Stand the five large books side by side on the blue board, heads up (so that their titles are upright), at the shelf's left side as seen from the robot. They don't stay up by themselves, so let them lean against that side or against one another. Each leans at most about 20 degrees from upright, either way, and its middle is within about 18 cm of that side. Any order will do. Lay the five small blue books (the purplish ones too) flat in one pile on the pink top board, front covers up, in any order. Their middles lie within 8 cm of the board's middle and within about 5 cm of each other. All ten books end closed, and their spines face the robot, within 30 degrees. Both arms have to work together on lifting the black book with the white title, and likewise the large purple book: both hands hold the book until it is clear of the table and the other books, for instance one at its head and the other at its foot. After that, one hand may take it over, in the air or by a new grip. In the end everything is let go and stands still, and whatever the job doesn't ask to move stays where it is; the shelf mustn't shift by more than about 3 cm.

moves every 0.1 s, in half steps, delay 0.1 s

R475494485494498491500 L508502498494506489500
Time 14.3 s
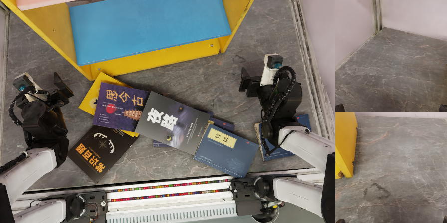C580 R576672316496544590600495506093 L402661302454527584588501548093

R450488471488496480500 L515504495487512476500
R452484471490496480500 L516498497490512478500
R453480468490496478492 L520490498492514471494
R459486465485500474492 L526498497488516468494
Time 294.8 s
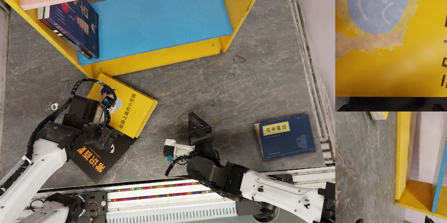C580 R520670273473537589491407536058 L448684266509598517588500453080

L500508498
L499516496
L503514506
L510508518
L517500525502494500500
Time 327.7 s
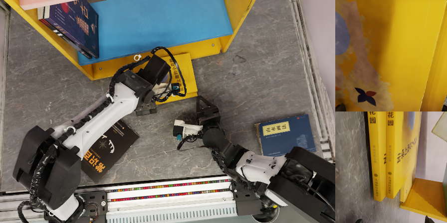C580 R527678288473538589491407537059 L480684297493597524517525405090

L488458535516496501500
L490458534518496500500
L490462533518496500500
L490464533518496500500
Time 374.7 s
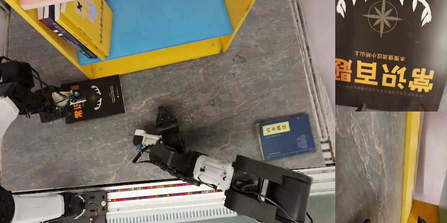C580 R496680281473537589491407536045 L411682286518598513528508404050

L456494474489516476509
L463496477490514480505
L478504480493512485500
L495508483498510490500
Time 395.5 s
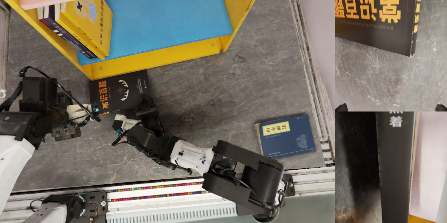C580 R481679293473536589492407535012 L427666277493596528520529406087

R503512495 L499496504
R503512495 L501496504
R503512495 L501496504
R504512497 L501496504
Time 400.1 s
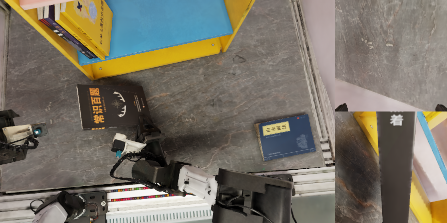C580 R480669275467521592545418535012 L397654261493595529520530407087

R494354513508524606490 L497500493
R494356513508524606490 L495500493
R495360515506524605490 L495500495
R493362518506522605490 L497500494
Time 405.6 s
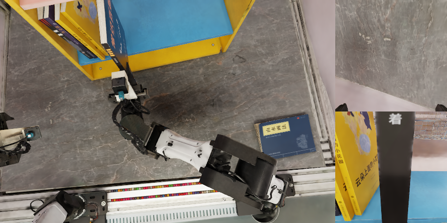C580 R471640309485492599599496515012 L394653259495596529520529407087

R482520567499506496490
R483520569497506496490
R483518569497506496490
R486518545
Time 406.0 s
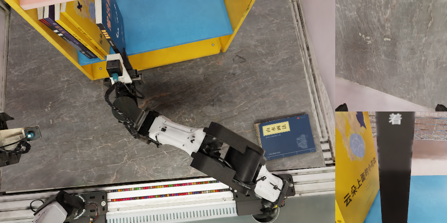C580 R469640320489492599599496511012 L394653259495596529520529407087

R485522536499504494490
R479528529500504490490
R480524522500504492490
R478528510499502486490
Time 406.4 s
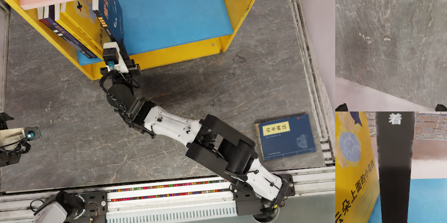C580 R467641325490492599599495509012 L394653259495596529520529407087

R480526500499502484490
R477520498501502485490
R485516499502502489490
R487520494502502489490
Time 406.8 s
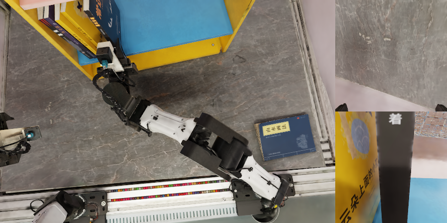C580 R464644326490493599599488509012 L394653259495596529520529407087

R486520492502502489490
R484522493502502489490
R482522491502502491490
R482520489502502491490
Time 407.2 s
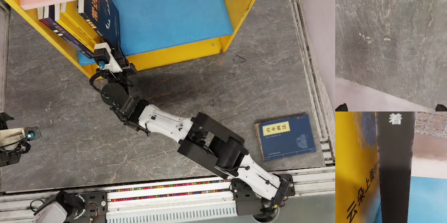C580 R463646326490494599598483509012 L394653259495596529520529407087

R486514491501502494490
R492514491
R494514491
R494514491
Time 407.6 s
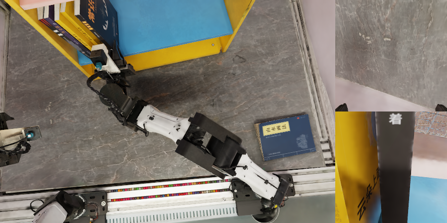C580 R462647326490493599598482509012 L394653259495596529520529407087

R494514491
R494514491
R495514493
R495514493
R497512494
R497512496
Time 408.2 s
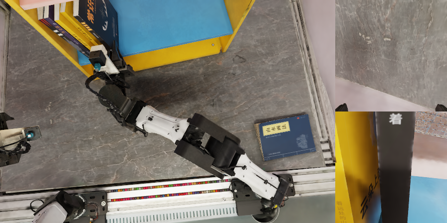C580 R461647326491493599598481508012 L394653259495596529520529407087

R497512496
R498512498
R498512498
R498512498
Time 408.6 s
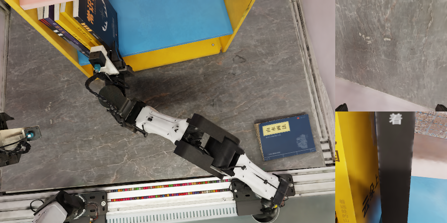C580 R461646326491493599598482507012 L394653259495596529520529407087

R498512498
R498512498
R498512498
R500512498
R500512498
R500512498
R500510498
R498510498
R498508498499500496514
R498506498499500494509
R499506496499500494507
R506494501501500494500
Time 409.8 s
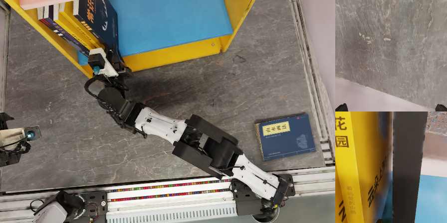C580 R460648324490493599598481508021 L394653259495596529520529407087

R511490473
R514490448
R516486438
R521472443500504500500
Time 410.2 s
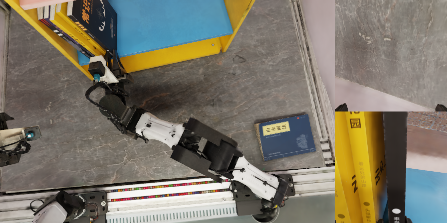C580 R459652317487494599597478512021 L394653259495596529520529407087

R531456459503504506500
R540428476505508515500
R542408488509510523500
R537402491509510527500
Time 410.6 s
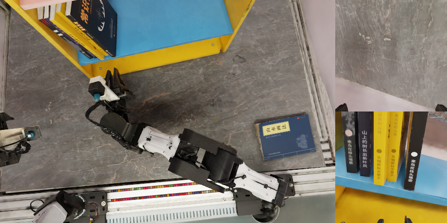C580 R460657308484498599595472515021 L394653259495596529520529407087

R535410493509508525500
R533420494507508523500
R534424495506508521500
R532424496507508523500
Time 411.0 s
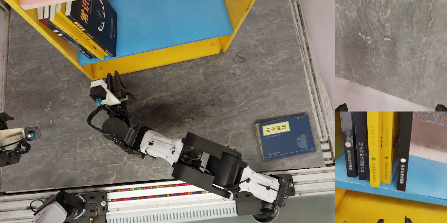C580 R461655305483497599595475516021 L394653259495596529520529407087

R532424496507508523500
R529424503507508523500
R528426509506508521500
R527426513506508519500
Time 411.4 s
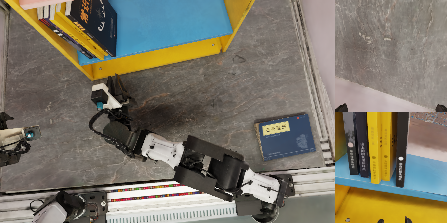C580 R461654303483497598596476516021 L394653259495596529520529407087

R529428513506508519500
R527430513505508517500
R527430513505508517500
R523436514507508517500
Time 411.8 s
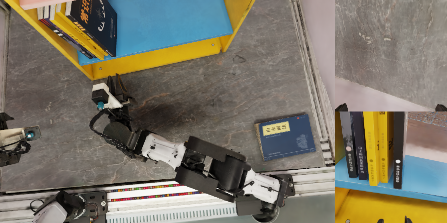C580 R462651303483496599597479515021 L394653259495596529520529407087

R518456511504506511500
R512482508503504506500
R507502507
R503508504
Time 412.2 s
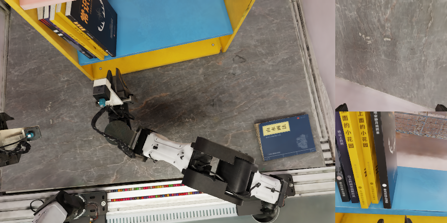C580 R464644304486492599598486513021 L394653259495596529520529407087

R498508500
R498508500
R498506500
R498506500
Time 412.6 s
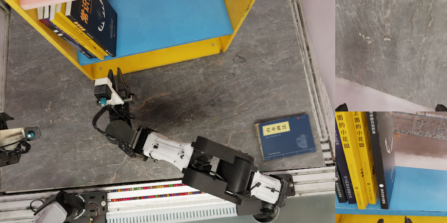C580 R464644304487492599598486512021 L394653259495596529520529407087

R498506500
R498506500
R498506500
R498506500
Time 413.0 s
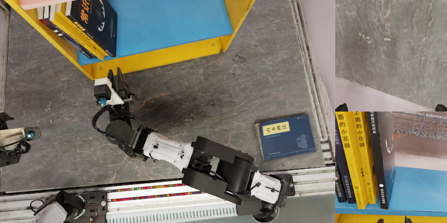C580 R464644304487492599598485512021 L394653259495596529520529407087

R498506500
R526508495491494496500 L511504506
R555508489482490493500 L522506510
R577500485476486492500 L531510514
R581478488474486501506 L535514512
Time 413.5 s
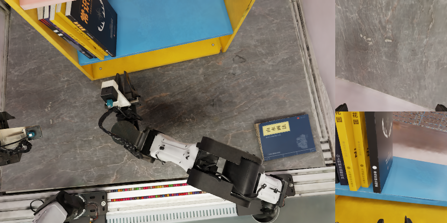C580 R472649302484501599596478516021 L396653261495595530519530407087

R577482489472486501506 L532518508
R577504489469486496500 L530518508498494500500
R555522489474488493500 L524516506498494500500
R557530489472488491507 L524516506498494500500
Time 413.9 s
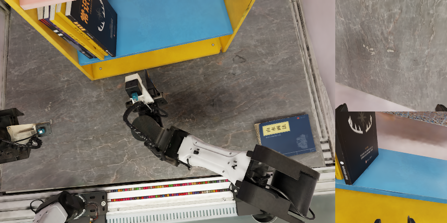C580 R486645302478512597595480524026 L401654263495595530518530406087

R560532486469488490507 L524516506498494500500
R577532487467490488500 L528518507
R561518490474494493500 L521516504
R560522486474494491507 L519516504498494500500
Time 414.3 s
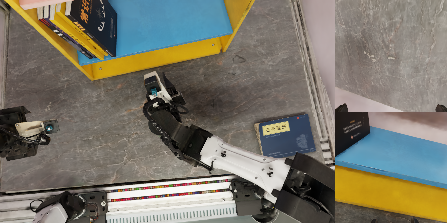C580 R498648301476526594593479530033 L405656265495595530518530406087

R564532483469492488507 L522514506498494500500
R579538478466492484500 L526516507
R564526483471496489500 L521516504
R563528480471496489508 L521518502
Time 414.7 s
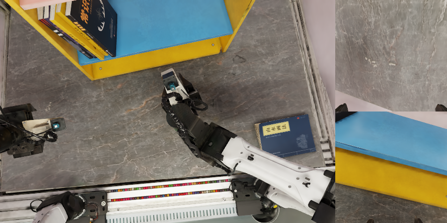C580 R507650300475537589591478534039 L408656266495595530518530406087

R567534477469496488508 L521518504
R582540472464496485500 L526520507
R567528477471496487500 L519518504
R564528471471496487507 L519518504
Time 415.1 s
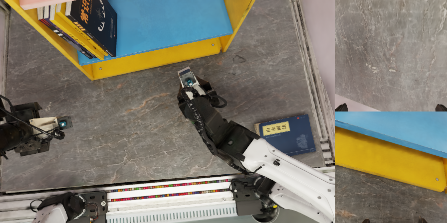C580 R519653298477550584590478538047 L411657267495595530518530406087

R569534466469494486507 L521520504498494500500
R584536461464496485500 L526522507
R567528467471496487500 L519520504
R564526461471494487507 L517520505496494501500
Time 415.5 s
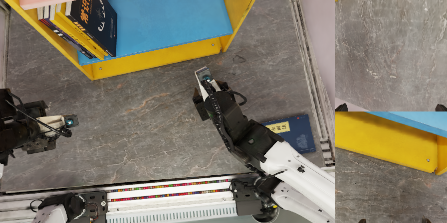C580 R531655295480561577589479540053 L415658269495595530518531407087

R567530456469494486507 L520522506496494501500
R580532452464496485500 L526524507
R565524459471496487500 L520524506
R562524453469494490507 L519524504496496501500
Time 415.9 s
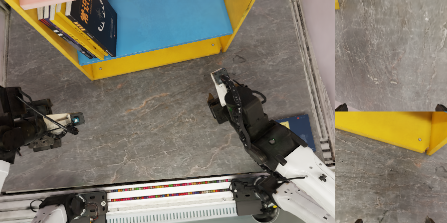C580 R544657291484571568589481541060 L419659270495595531519531407087

R565524449469494490507 L522524506496496501500
R577520444467496490500 L526526507
R558516450472496491500 L520524506496496501500
R554518445470496494508 L519524504496494501500
